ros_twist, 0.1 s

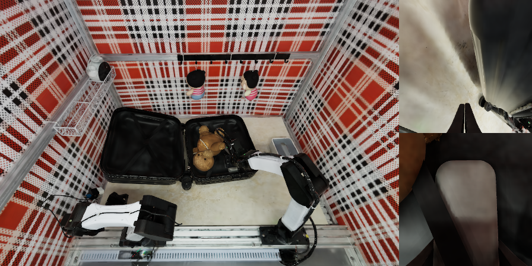R 363 -122 44, 50 7 -86, 13 -99 0, 60. L 130 376 149, 73 -15 -66, 53 -49 69, 0. Camera -121 55 878, 64 0 -77, -1 -100 -1

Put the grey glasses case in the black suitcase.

right_twist: {linear: {x: -0.002, y: 0.001, z: 0.003}, angular: {x: 0.00, y: 0.00, z: 0.00}}
right_gripper: {position: 0.049}
left_twist: {linear: {x: 0.000, y: 0.082, z: -0.051}, angular: {x: -0.29, y: -0.38, z: 0.24}}
left_gripper: {position: 0.000}
